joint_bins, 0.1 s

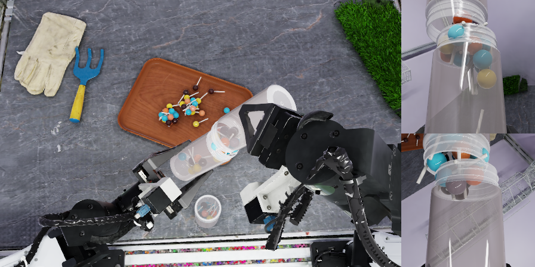R joints 75 77 107 -73 36 -107, 175 -46 409, 71 42 -56, -1 81 59, 54. L joints -60 44 10 47 -4 23, 160 44 274, 54 -81 21, -73 -58 -36, 55. Camera -17 46 864, 35 -2 -94, -4 -100 1

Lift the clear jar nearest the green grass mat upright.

128 128 128 128 128 128 35 128 128 128 128 128 128 35
